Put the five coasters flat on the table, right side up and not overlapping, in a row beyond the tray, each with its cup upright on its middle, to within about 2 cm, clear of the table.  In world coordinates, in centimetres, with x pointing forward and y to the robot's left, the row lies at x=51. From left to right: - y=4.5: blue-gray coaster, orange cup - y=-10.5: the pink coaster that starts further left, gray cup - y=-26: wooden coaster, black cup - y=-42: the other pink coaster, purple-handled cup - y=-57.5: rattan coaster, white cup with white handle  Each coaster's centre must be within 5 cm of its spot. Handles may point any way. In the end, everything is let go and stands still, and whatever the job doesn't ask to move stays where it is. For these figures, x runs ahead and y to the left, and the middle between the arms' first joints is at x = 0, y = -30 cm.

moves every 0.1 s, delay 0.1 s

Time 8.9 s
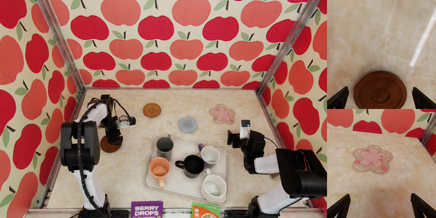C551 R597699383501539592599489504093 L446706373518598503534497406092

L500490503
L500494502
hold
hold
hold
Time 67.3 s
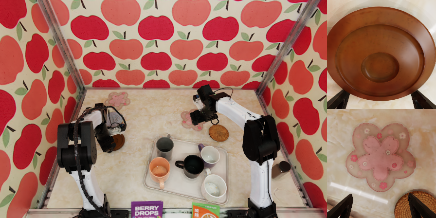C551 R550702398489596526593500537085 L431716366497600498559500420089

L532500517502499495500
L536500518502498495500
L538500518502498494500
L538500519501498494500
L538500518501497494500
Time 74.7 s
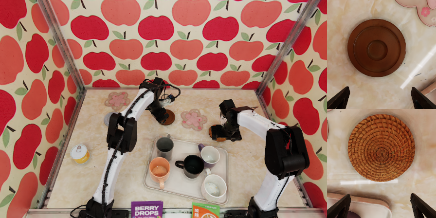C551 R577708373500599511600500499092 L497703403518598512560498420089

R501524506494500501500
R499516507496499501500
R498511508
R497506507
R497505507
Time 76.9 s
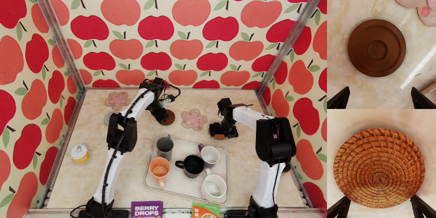C551 R579716382499600508600501499092 L497703403519598512560498420089

R511502527504500499500
R512502531505499499500
R511502533506499499500
R509502534506499499500
R506503530505499499500
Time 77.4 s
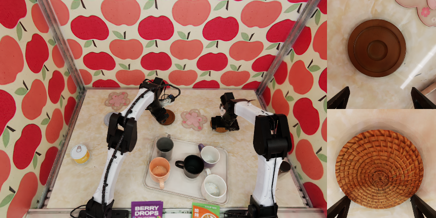C551 R582716395499599514600501499092 L497703403519598512560498420089

R503503526504499499500
R501495513
R501486502
R501475494
R501466490
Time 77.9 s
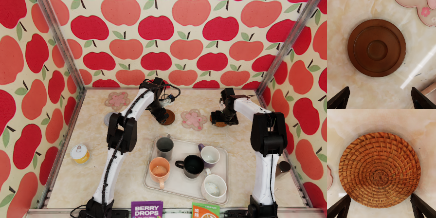C551 R583715403499598518600501500092 L497703403518598512560498420089

R501462490
R501460492
R500467494
R500477496
R500484496
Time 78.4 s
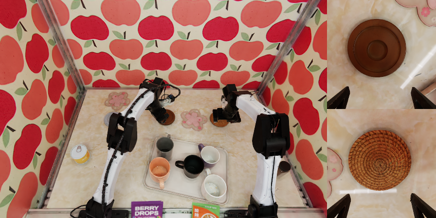C551 R583707401499599517600501500092 L497703403518598512560498420089

R500486497
R500486498
R500486499
R500486500
R500489500
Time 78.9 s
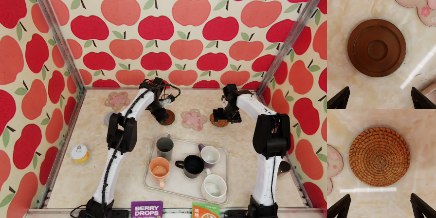C551 R583706400499599517600501500092 L497703403518598512560498420089

R500495500
hold
R501503499
R501503500
R501502500
R501502500
R500502500
R500502500
R500502500
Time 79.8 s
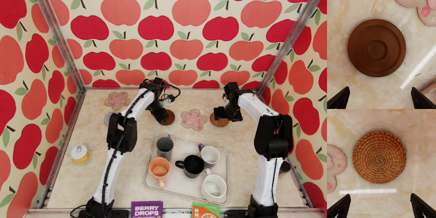C551 R583703400500598519600500500092 L497703403518598512560498420089

R500502500
R500502500
R500502500 L487499506501494499500
R500502500 L475498512502488498500
R500502500 L453494522504478496500
R500502500 L438486532508471494500
L429480539511466494500
L429479543512464494500
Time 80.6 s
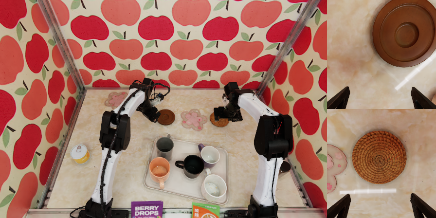C551 R583703400500598519600500500092 L481706407517597515575497434089

L431481543512463495500
L433485540511463495500
L433487538511463496495
L432487539511464497495
L439492538511467498500
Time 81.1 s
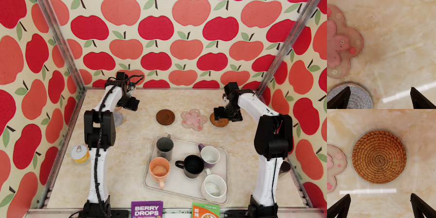C551 R583703400500598519600500500092 L451702420509594533597499475086

L447501535510471499500
L465519523505479499500
L480529515501486499500
L491525511500492500500
L495519508501495500500
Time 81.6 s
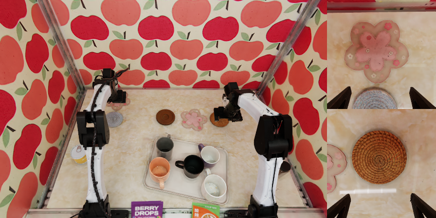C551 R583703400500598519600500500092 L435700428499590543600499503085

L496514507501497500500
L497512506
L497511505
L497511504
L497511504
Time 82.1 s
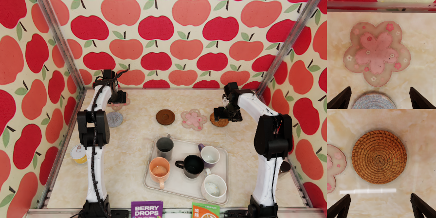C551 R583703400500598518600500500092 L434702430498590544600499505085

L497512503
L497511501
L498506501
hold
L499498501
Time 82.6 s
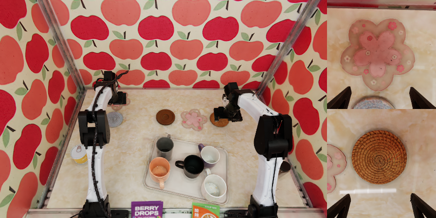C551 R583703400500598518600500500092 L434705430498590543600499507085

L500498501
L500498501
L500498501
hold
L500498500
L500498501
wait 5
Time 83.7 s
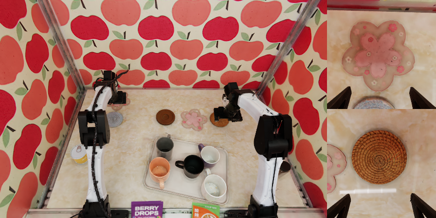C551 R583703400500598518600500500092 L434704431498590544600499507085

L498512499
L496522499
L496530499499499500500
L497533498
L499526500
L500519500
